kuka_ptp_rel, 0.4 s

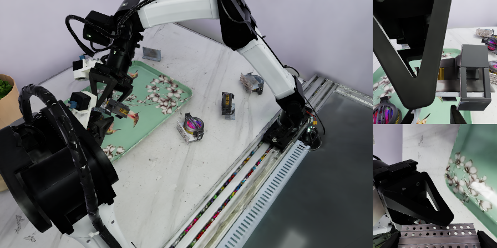R joints 30 132 120 -61 -52 17, 355 74 150, -25 76 -60, 25 -55 -80, 75. L joints -8 102 41 30 66 36, 341 96 129, 20 -96 -18, -98 -18 -12, 29. Camera -127 331 648, 43 -51 -75, -76 -65 1

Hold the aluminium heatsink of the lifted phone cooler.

R: PTP_REL {A1 0.00, A2 0.00, A3 0.00, A4 -0.01, A5 0.05, A6 0.00}
R: GRIP(33.7)
L: PTP_REL {A1 -0.01, A2 0.30, A3 -0.19, A4 0.88, A5 0.23, A6 -0.17}
L: GRIP(29.2)
